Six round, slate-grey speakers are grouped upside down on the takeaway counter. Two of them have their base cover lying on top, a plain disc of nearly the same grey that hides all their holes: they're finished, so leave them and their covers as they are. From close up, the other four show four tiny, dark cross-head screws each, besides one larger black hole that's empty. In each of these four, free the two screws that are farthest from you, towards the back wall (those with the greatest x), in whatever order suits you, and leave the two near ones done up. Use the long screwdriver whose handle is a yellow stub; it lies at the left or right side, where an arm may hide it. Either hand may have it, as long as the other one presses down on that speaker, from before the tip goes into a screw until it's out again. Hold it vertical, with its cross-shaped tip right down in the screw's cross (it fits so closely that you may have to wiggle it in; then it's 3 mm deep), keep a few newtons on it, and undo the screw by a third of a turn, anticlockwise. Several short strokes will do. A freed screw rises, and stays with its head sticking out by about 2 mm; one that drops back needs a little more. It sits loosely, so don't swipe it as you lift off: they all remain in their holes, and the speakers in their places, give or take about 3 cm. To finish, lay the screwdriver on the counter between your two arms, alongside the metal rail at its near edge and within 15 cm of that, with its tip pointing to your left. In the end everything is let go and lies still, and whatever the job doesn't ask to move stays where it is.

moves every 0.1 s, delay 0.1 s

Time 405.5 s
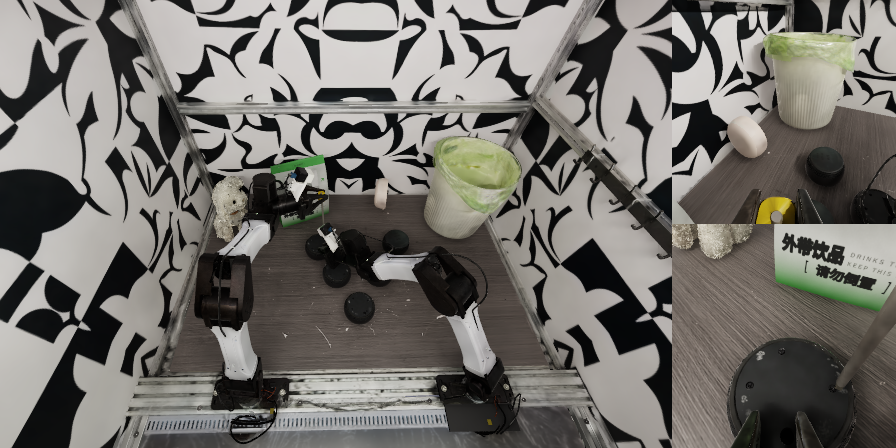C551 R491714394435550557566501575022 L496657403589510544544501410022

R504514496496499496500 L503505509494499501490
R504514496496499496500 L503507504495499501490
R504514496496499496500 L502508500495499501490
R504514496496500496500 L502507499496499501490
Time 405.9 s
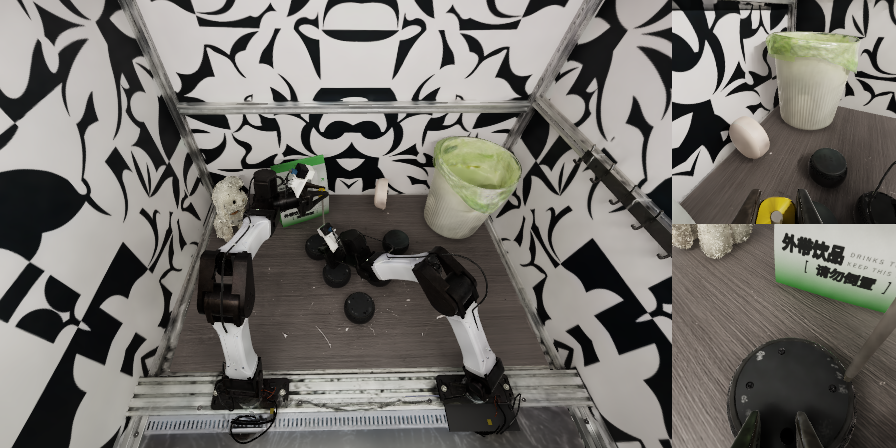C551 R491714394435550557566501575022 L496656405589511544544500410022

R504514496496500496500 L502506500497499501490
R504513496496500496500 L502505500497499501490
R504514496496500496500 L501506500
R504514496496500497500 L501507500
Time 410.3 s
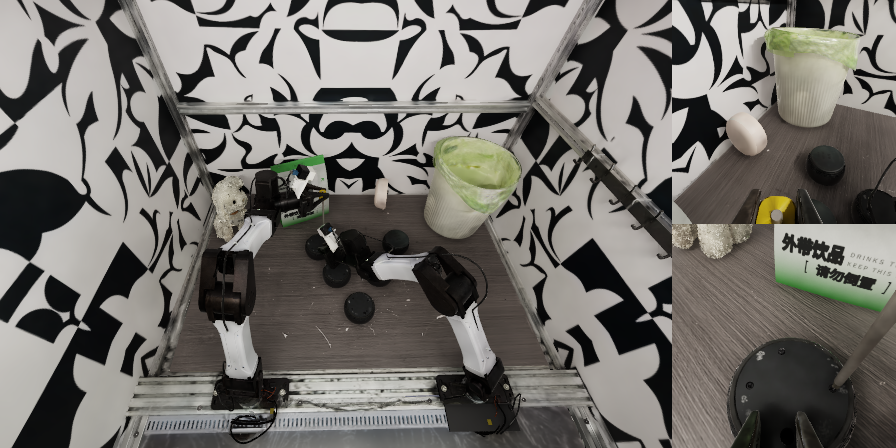C551 R491714394435550557566501575022 L497658405590512543543498410022

R504514496496500497500 L499504498
R504514496496499496500 L499504498
R504514496496499496500 L500504498
R504514496496500496500 L500503499
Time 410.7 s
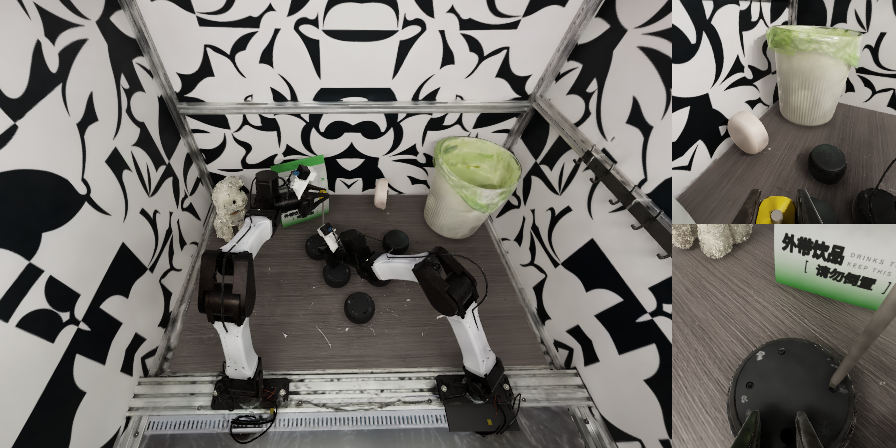C551 R491714394435550557566501575022 L497658405589513544544499410022

R504514496496500496500 L500503499
R504514496496500496500 L500503499
R504514496496499497500 L496502495502500498490
R504514496496500497500 L492501492504499498490
R504514496496500496500 L491501492505499498490
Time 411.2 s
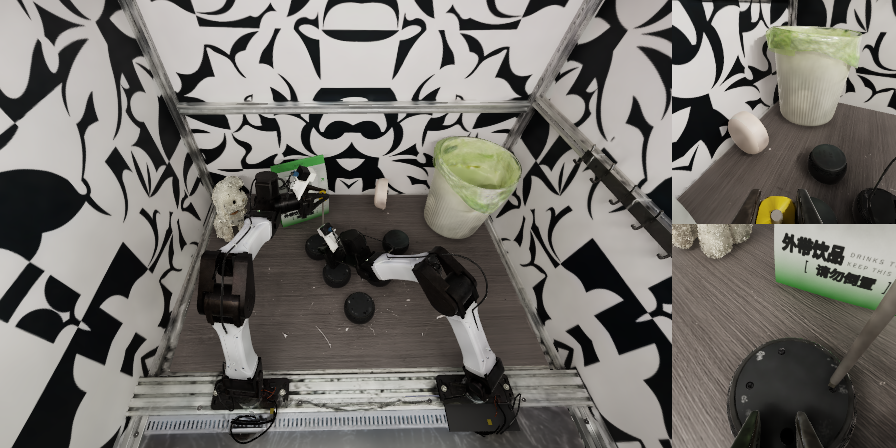C551 R491714394435550557566501575022 L496658403589511544545501410022

R504514496496500496500 L490501494504499497490
R504514496496500496500 L490501495503500497490
R504514496496499497500 L490501495503500497490
R504514496496499496500 L492501495503500497490
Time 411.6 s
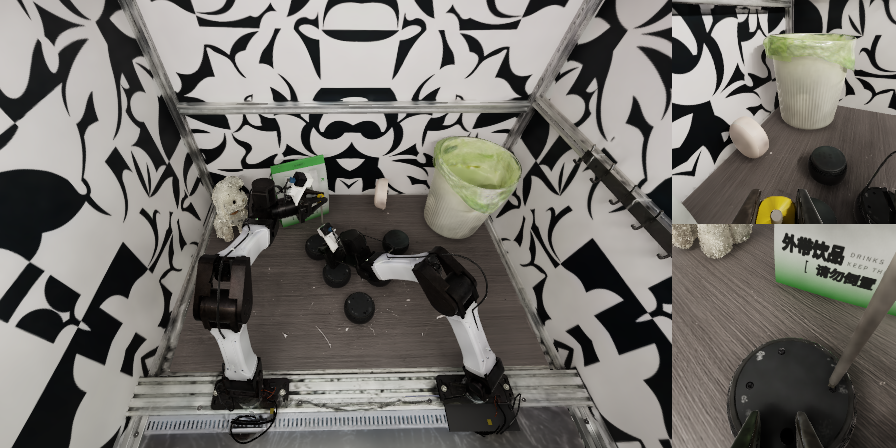C551 R491714394435550557566501575022 L495658400589507545545505411022

R504514496496500496500 L493502494503499497490
R504514496496500496500 L494502496503499497490
R504514496496500496500 L496501499
R504514496496500497500 L497501501
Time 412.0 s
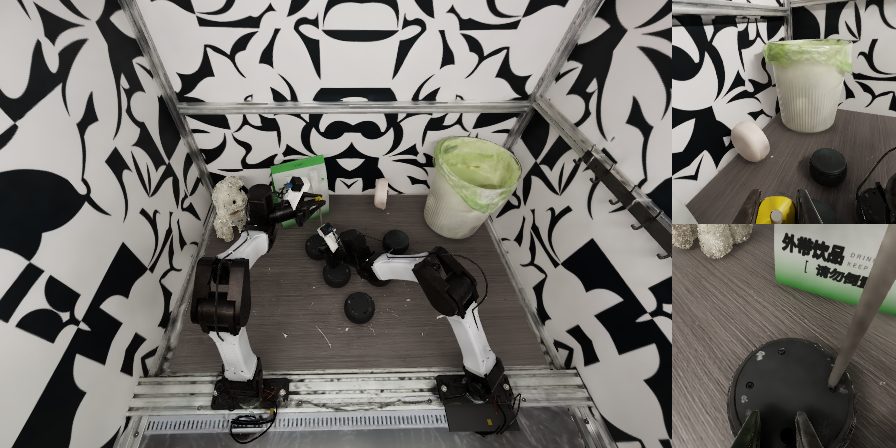C551 R491714394435550557566501575022 L494658398589503546546507411022

R504514496496500497500 L498501502
R504514496496499496500 L498501502
R504514496496499496500 L499501502
R504514496496499496500 L499501502
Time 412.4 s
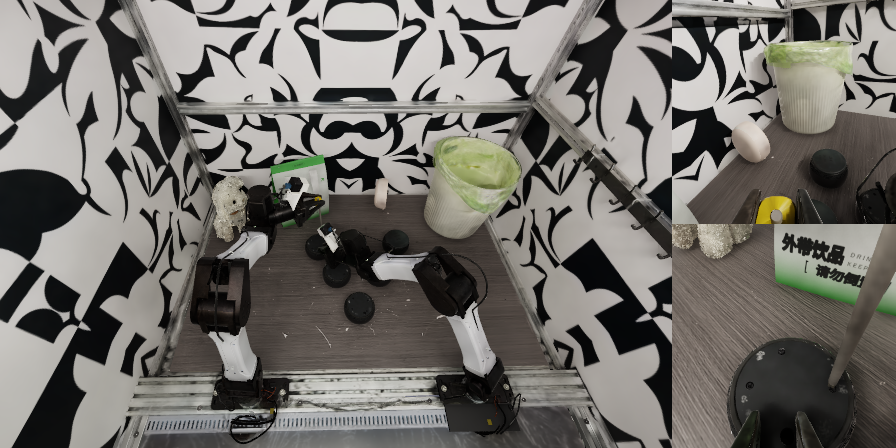C551 R491714394435550557566501575022 L493658398589503546546507411022

R504513496496500496500 L499501502
R504514496496500496500 L499501502
R504514496496500496500 L500501502
R504514496496500496500
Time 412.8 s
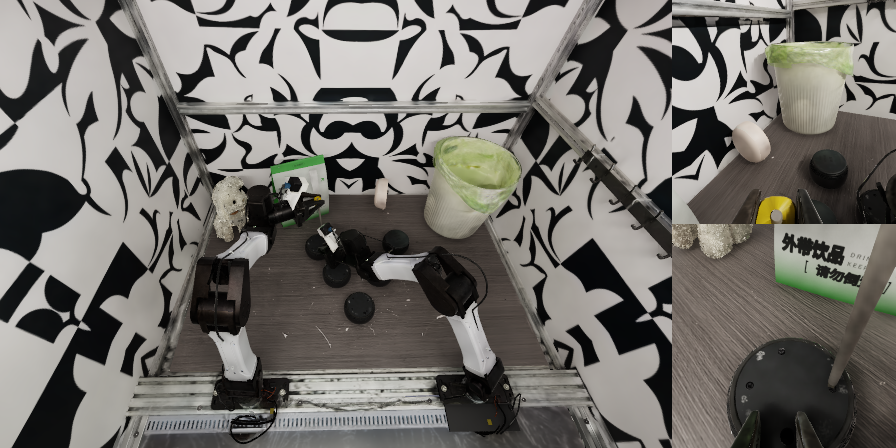C551 R491714394435550557566501575022 L493658398589502546546506411022

R504514496496500497500
R504514496496500497500
R504514496496499496500
R504514496496499496500
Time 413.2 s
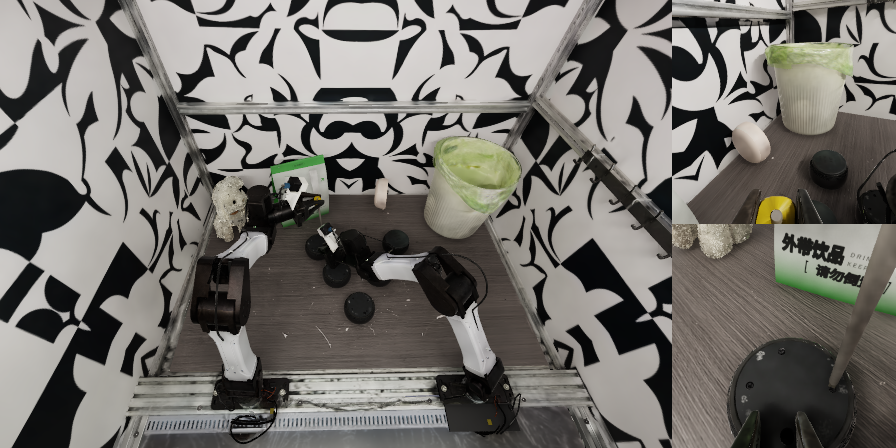C551 R491714394435550557566501575022 L493658398589502546546506411022

R504513496496499496500
R504514496496500496500
R504514496496500496500
R504514496496500496500
R504514496496500497500 L502500503498501500490
R504514496496500497500 L504499505496501500490
R504514496496499496500 L504500504497501500490
R504514496496499496500 L503500501
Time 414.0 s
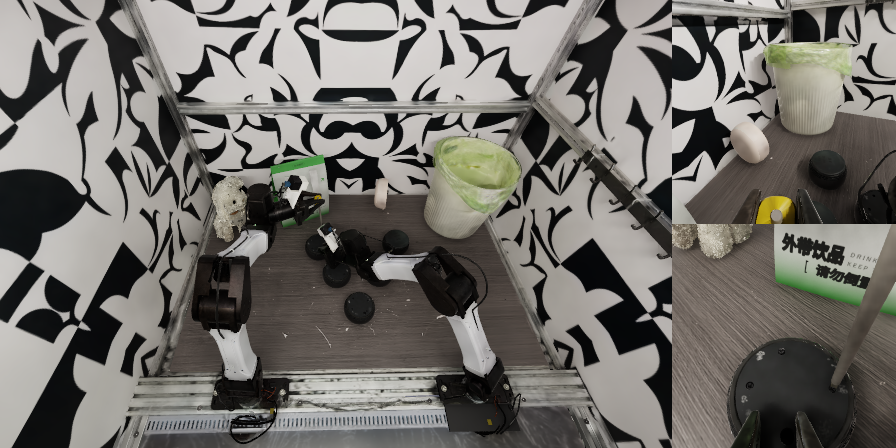C551 R491714394435550557566501575022 L493658400589503545545504411022

R504514496496500496500
R504514496496500496500 L501500498
R504513496496500496500 L503501501497500501490
R504514496496499497500 L505501503496500502490
R504514496496500497500 L506501505494500502490
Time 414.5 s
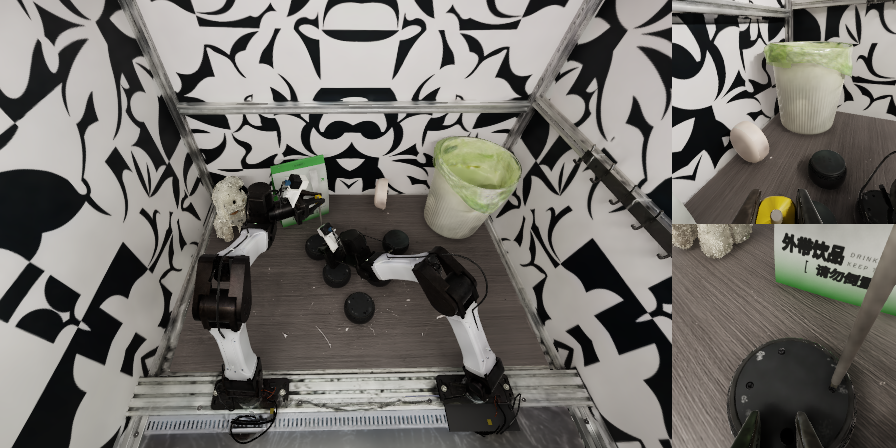C551 R491714394435550557566501575022 L494658400589504545544504411022

R504514496496500497500 L507501506494500503490
R504514496496500496500 L507501506494500503490
R504514496496500496500 L507502505494499503490
R504514496496499496500 L507502505494499503490
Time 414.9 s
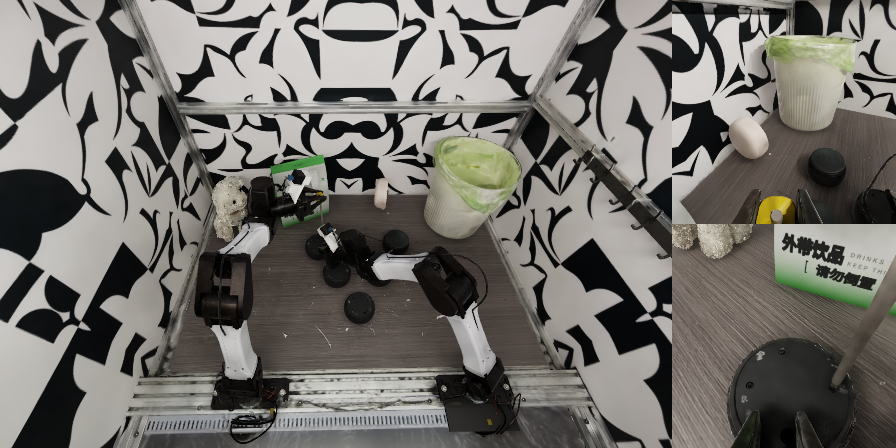C551 R491714394435550557566501575022 L495658403589508544544501410022

R504514496496499496500 L507502505494499503490
R504514496496500496500 L506502505495500503490
R504514496496500496500 L506502503495500502490
R504514496496500496500 L505502501496500502490
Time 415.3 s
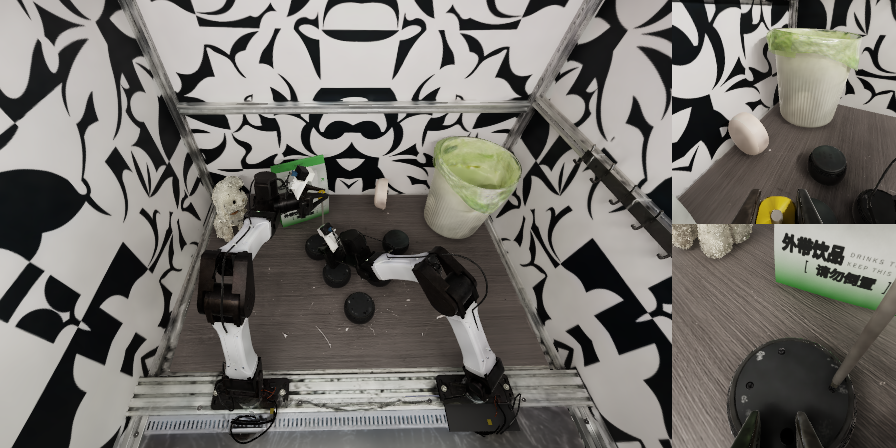C551 R491714394435550557566501575022 L496658405589512544544498410022

R504514496496500497500 L504502500497499501490
R504514496496500497500 L503502499
R504514496496499496500 L502502499
R504514496496499496500 L502502499
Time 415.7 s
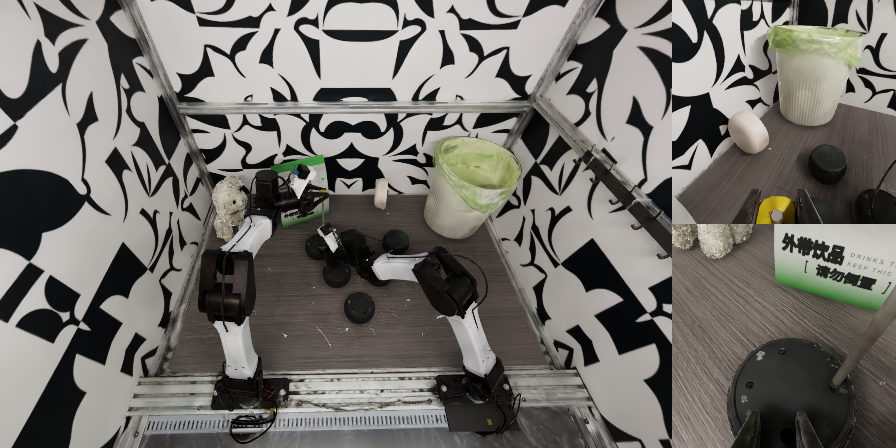C551 R491714394435550557566501575022 L497658406589513544545498410022

R504514496496499496500 L502502499
R504513496496500496500 L502502499
R504514496496500496500 L502502499
R504514496496500496500 L502502498
R504514496496500497500 L502502498
R504514496496500497500 L501502498
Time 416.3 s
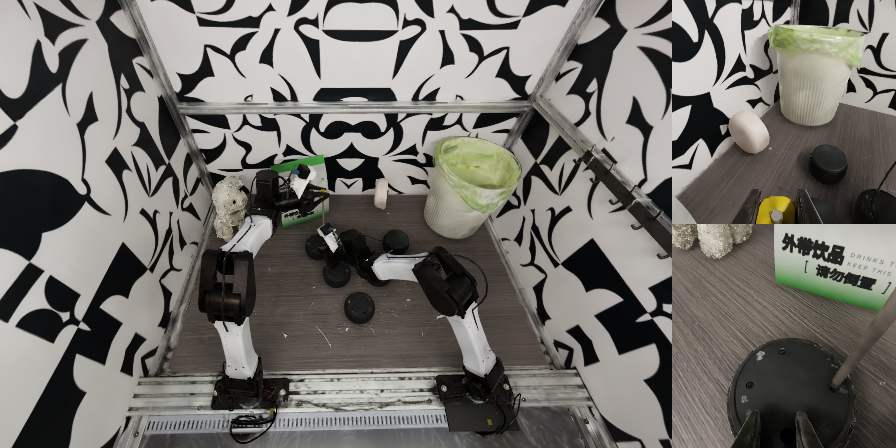C551 R491714394435550557566501575022 L497658406589513544545498411022

R504514496496499496500 L502500498500501501490
R504514496496499496500 L502497497502501501490
R504514496496499496500 L504497500501501502490
R504514496496500496500 L505498503499501502490
R504514496496500496500 L505498505498501503490
R504514496496500496500 L505498506498500502490
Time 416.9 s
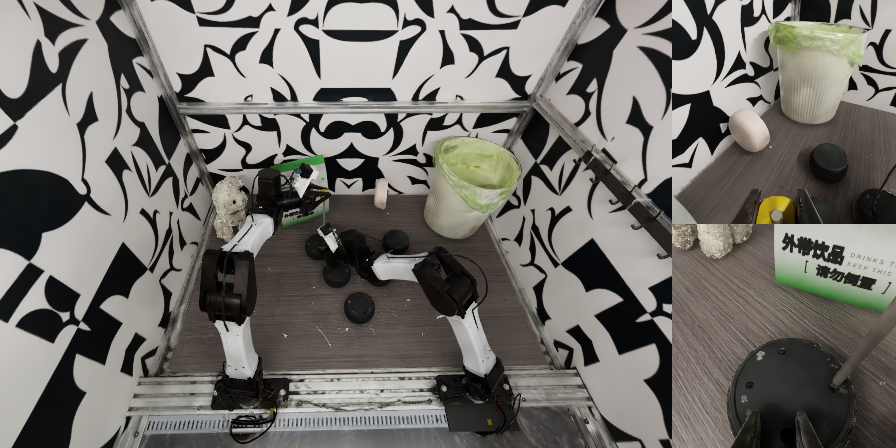C551 R491714394435550557566501575022 L498659407588516544545497411022

R504514496496500496500 L506499505498500502490
R504514496496500497500 L506498504498501502490
R504513496496500497500 L504498503
R504514496496499496500 L503498501
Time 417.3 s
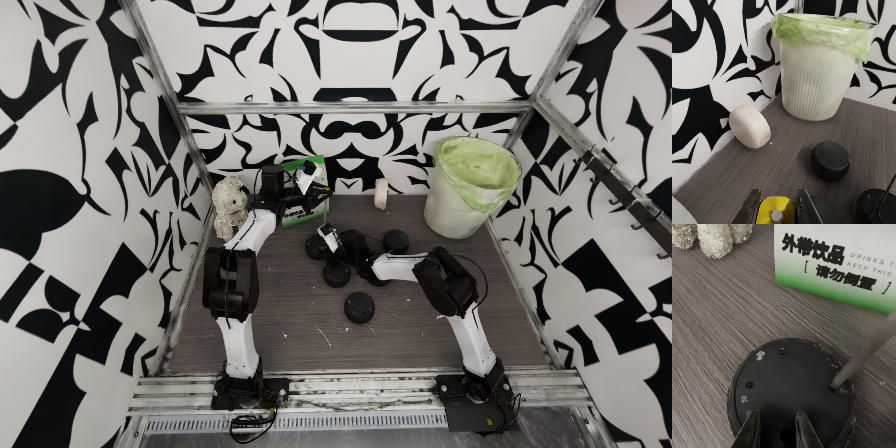C551 R491714394435550557566501575022 L500659409587520544546495411022

R504514496496499496500 L502498498
R504514496496499496500 L501498498
R504514496496500496500 L501498498
R504514496496500496500 L501498498
R504514496496500496500 L501498497
R504514496496500497500 L501498497
R504514496496500497500 L501498497
R504514496496499497500 L501498497
R504514496496499496500 L500498497
R504514496496500496500 L500498497
R504514496496500496500 L500498498
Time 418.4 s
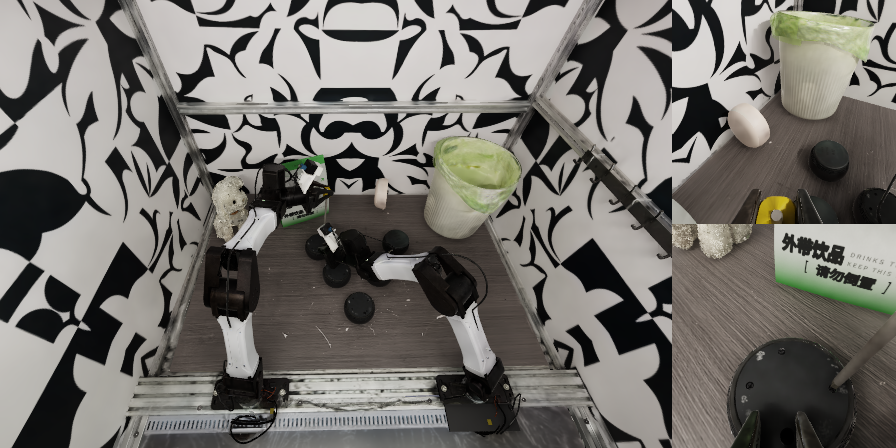C551 R491714394435550557566501575022 L500659408588520544545496411022

R504514496496500496500 L500498498
R504514496496500496500 L500498498
R504514496496500496500 L500498499
R504513496496499497500
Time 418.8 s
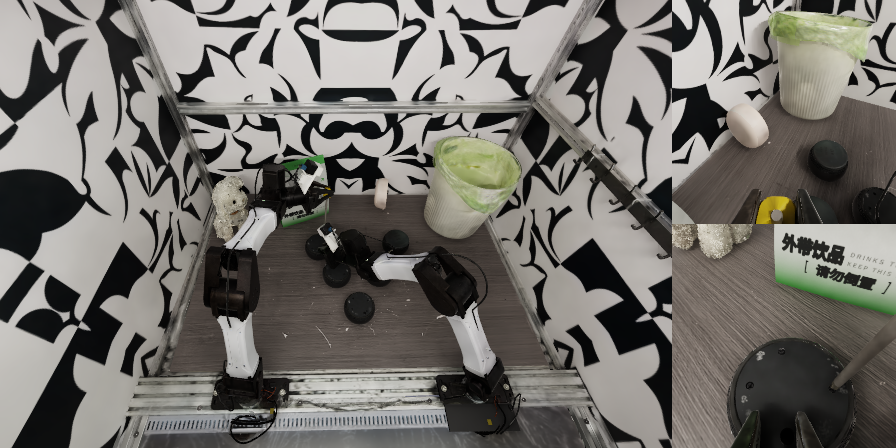C551 R491714394435550557566501575022 L500659408588520543545496411022

R504514496496499497500
R504514496496500496500
R504514496496500496500 L500496500
R504514496496500496500 L500496500
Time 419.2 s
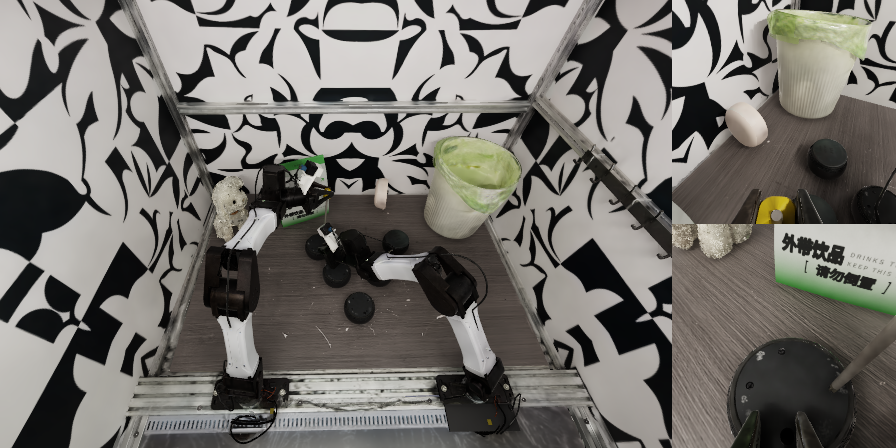C551 R491714394435550557566501575022 L500659408588520543545495411022

R504513496496500497500 L500496500
R504514496496500497500 L500496500
R504514496496499496500 L500496500
R504514496496499496500 L500496500
R504514496496500496500 L500496500
R504514496496500496500 L500496500
R504514496496500496500 L500496500
R504514496496499497500 L500496500
R504514496496500497500 L500496500
R504514496496500496500 L500496500
R504514496496500496500 L500497500
R504514496496499496500 L500497500
R504514496496499496500 L500497500
R504513496496500497500 L500497500
R504514496496500496500 L497504503501499501490
R504514496496500496500 L494511506502498502490
R504514496496500496500 L492512504502498500490
R504514496496499496500 L490514501502498499490
R504514496496499496500 L489514499503497498490
R504513496496500497500 L488513499504497498490
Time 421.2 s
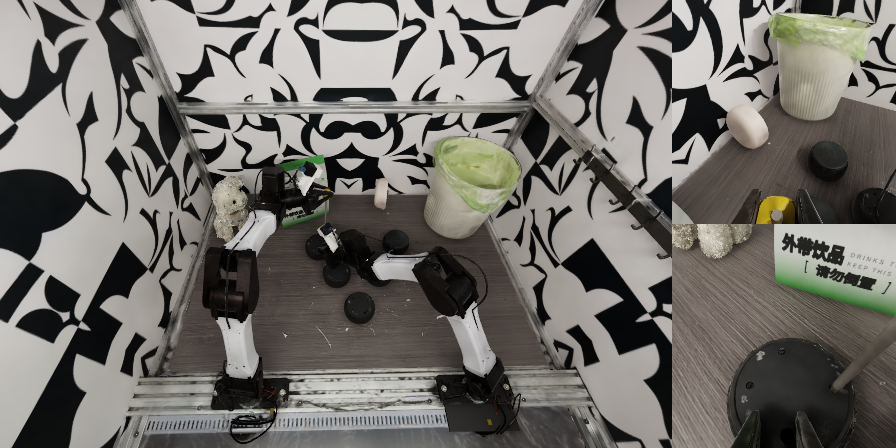C551 R491714394435550557566501575022 L499659407588517544545497411022

R504514496496500496500 L488514500504490498490
R504514496496500496500 L488515501503484499490
R504514496496500496500 L487517503501476500490
R504514496496500497500 L485520507499471501490
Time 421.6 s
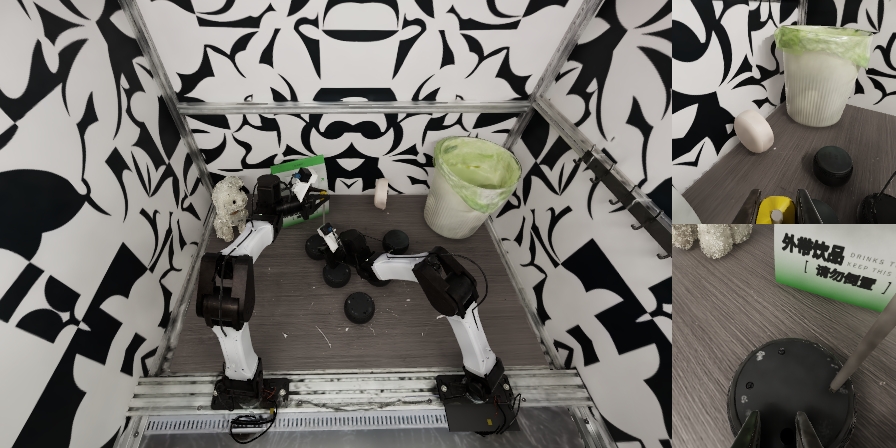C551 R491714394435550557566501575022 L497659404584511553554500416022

R504514496496499496500 L486522510496469502490
R504514496496499496500 L485524512495468502490
R504513496496500496500 L485525513494467503490
R504514496496500496500 L484526511493466504490
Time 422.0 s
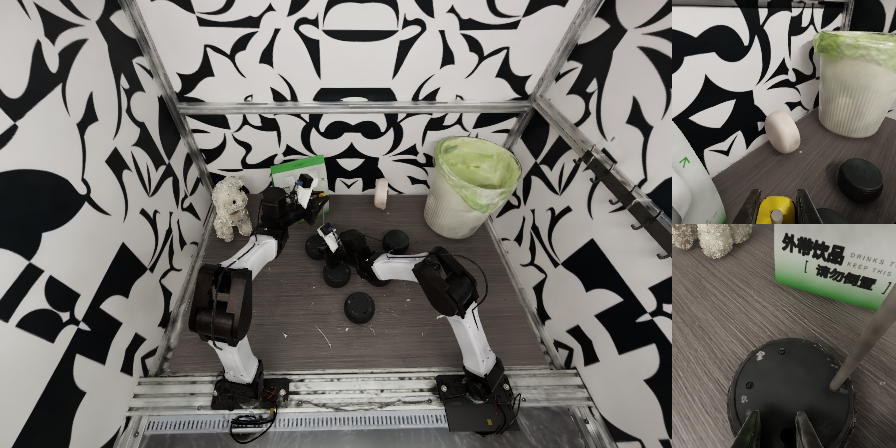C551 R491714394435550557566501575022 L496659404567510574574501433022

R504514496496500496500 L484526510493466504490
R504514496496499496500 L483527509493466505490
R504514496496500497500 L482527508493466505490
R504514496496500497500 L481527507493466505490
